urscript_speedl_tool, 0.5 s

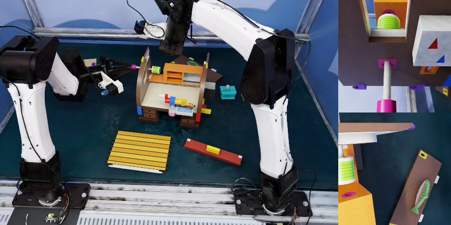R 3 458 704, -15 83 53, 22 -50 84, 35. L -143 544 713, 95 0 32, 0 100 1, 13. Camera 686, 0 74 68, 100 0 0

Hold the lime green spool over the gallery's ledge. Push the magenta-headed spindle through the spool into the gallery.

speedl(in_tool([-0.086, 0.074, -0.030, -0.01, -0.04, 0.36]), a=5) # right
rq_move(160) # right
speedl(in_tool([0.000, 0.000, 0.000, 0.00, 0.00, -0.01]), a=5) # left
rq_move(255) # left
